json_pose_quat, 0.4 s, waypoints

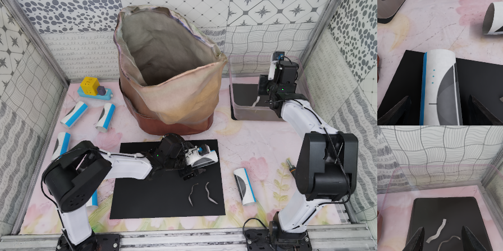R 524 -339 206, 87 -9 -49, -10 -99 1, 44. L 280 -65 35, 30 -69 -66, -95 -25 -16, 75. Camera -88 -40 850, 54 1 -84, -3 -100 -3
{"right": {"position": [0.524, -0.339, 0.206], "rotation": [0.029, 0.862, -0.042, 0.504], "gripper": 0.044}, "left": {"position": [0.280, -0.065, 0.035], "rotation": [0.189, 0.700, -0.581, 0.369], "gripper": 0.075}}

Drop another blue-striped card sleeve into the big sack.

{"right": {"position": [0.525, -0.337, 0.207], "rotation": [0.028, 0.862, -0.041, 0.505]}, "left": {"position": [0.281, -0.068, 0.034], "rotation": [0.184, 0.704, -0.577, 0.373]}}
